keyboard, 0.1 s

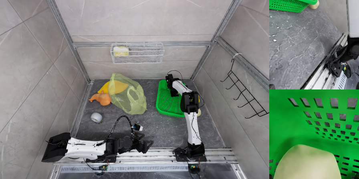R 409 847 675, 55 79 27, -5 35 -94, 90. L 75 739 200, 87 33 36, 49 -61 -63, 93. Camera 883, 0 77 64, 100 0 0

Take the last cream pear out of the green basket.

R> x5
